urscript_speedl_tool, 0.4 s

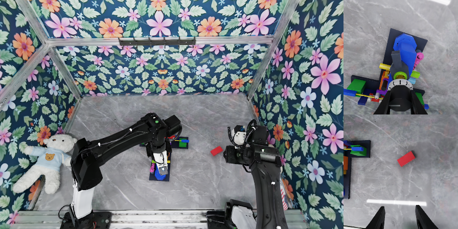R 237 703 338, -18 88 45, 98 20 0, 42. L -64 747 353, -1 100 -1, -98 -1 -22, 26. Camera 883, -1 78 62, 100 1 0

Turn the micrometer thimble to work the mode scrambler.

speedl(in_tool([0.000, 0.000, 0.000, 0.00, 0.00, 0.00]), a=5) # right
rq_move(138) # right
speedl(in_tool([-0.002, 0.001, 0.002, 0.00, 0.00, -0.02]), a=5) # left
rq_move(114) # left
